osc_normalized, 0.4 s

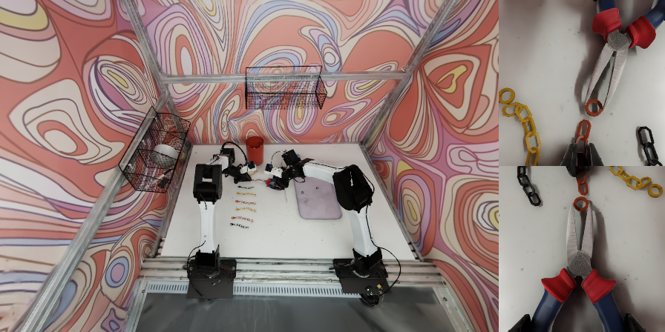R 416 14 27, 15 57 -81, 97 -26 -1, 66. L 452 150 14, 5 -70 -71, -100 -9 1, 9. Camera -154 115 880, 63 3 -78, 0 -100 -4

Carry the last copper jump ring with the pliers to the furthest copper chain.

[0.004, -0.002, -0.001, 0.000, 0.000, 0.000, -0.29, 0.000, 0.000, 0.000, 0.000, 0.000, 0.000, 0.88]
